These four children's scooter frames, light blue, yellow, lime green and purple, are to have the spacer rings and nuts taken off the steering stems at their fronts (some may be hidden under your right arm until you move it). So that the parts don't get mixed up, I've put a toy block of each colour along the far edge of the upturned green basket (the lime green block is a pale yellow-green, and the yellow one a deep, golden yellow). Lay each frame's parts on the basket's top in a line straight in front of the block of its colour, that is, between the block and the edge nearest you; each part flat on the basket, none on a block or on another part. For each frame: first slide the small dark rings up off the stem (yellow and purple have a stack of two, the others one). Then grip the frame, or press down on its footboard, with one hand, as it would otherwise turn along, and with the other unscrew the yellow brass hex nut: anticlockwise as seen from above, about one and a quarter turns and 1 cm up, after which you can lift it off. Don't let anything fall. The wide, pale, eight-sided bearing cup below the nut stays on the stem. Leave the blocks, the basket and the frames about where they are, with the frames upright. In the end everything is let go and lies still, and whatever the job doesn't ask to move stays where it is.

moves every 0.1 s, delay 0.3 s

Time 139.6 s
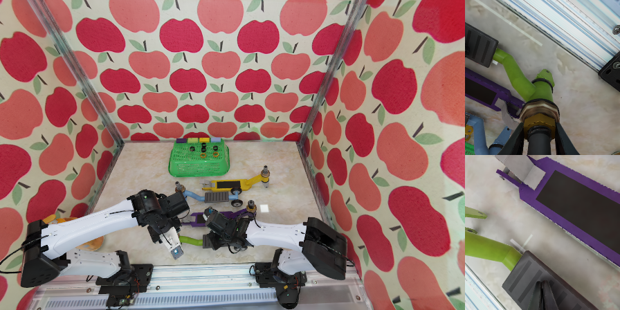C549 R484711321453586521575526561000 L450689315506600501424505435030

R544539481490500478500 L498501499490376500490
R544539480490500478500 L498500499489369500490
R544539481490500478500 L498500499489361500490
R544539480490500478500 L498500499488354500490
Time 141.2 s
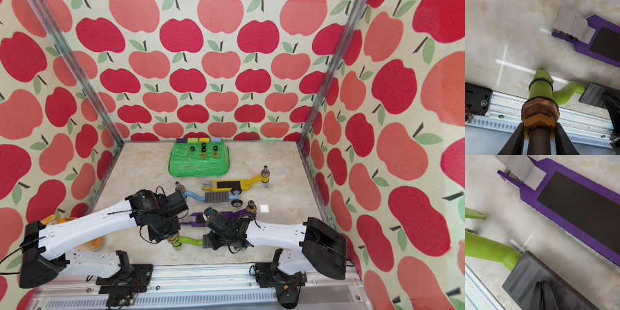C549 R484711321453586521575526561000 L448688315506600501592494538030

R545539480489500478500
R545539480489500478500
R545539480489500478500
R545539480489500478500
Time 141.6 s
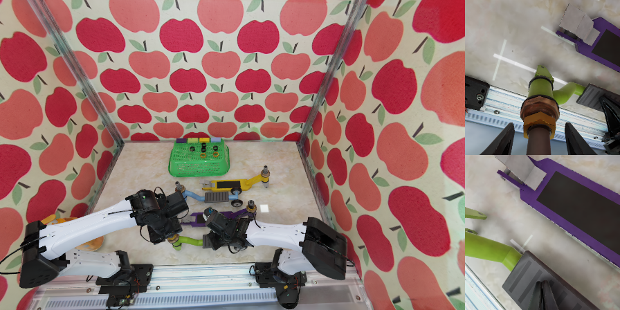C549 R484711321453586521575526561000 L449688315506600499589495546051

R545539480489501478500
R545538480489500478500 L499499501502527500500
R545538480489500478500 L499497500504552500500
R545539480489500478500 L500497500506583500500
R545539480489500478500 L500497500508604500500
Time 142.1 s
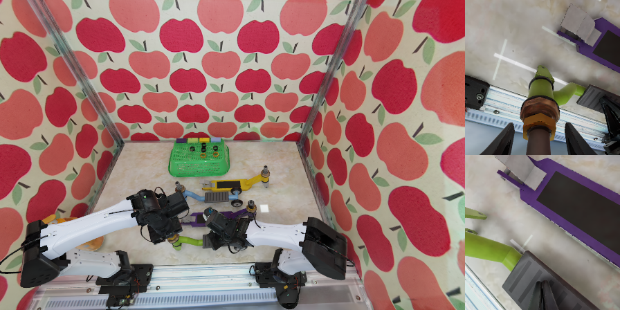C549 R484711321453586521575526561000 L449688315506600499590495544051

R545539480489500478500 L500498501509618500500
R545539480489500478500 L500498501509628500500
R545538480489501478500 L500498501510639500500
R545539480489500478500 L501498501511649500500
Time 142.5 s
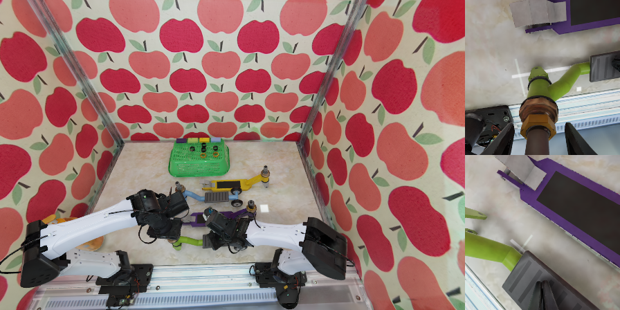C549 R484711321453586521575526561000 L449688315506600499597494478051

R545539480489500478500 L501498501511660500500
R545538480489501478500 L501498501512670500500
R545538480489500478500 L501498501511659500500
R545539480489500478500 L501497501510648499500
